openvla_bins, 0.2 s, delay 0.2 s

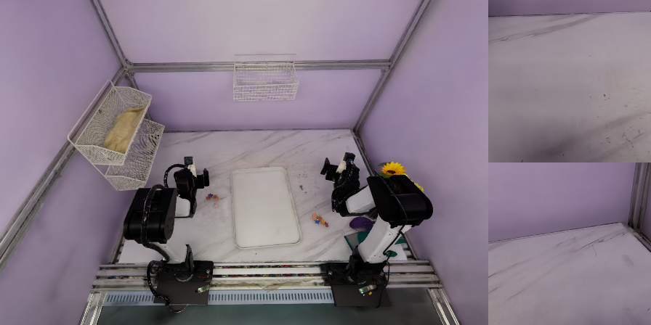R 412 0 932, 21 -67 71, 98 19 -12, 92. L -223 39 944, -7 -50 86, 100 -3 7, 92. Camera 861, -1 -61 -79

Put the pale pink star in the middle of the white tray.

124 140 118 104 125 112 234 137 137 119 100 130 125 234
